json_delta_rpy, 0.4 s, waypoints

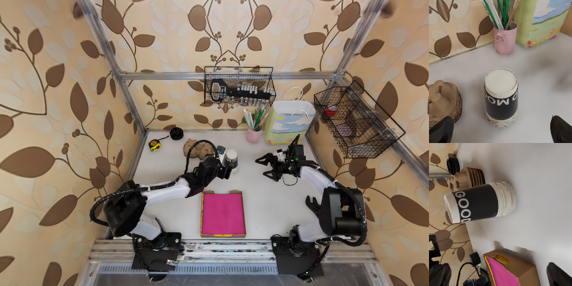R 322 -176 137, 35 75 -57, -25 -51 -82, 90. L 320 19 192, 80 -45 -39, -49 -87 0, 90. Camera -174 37 899, 65 3 -76, 4 -100 -1

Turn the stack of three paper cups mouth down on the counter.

{"right": {"grip": 1.00}, "left": {"position": {"x": -0.1, "y": 0.2, "z": 3.8}, "rotation": {"roll": -0.5, "pitch": -0.5, "yaw": -0.1}, "grip": 1.00}}
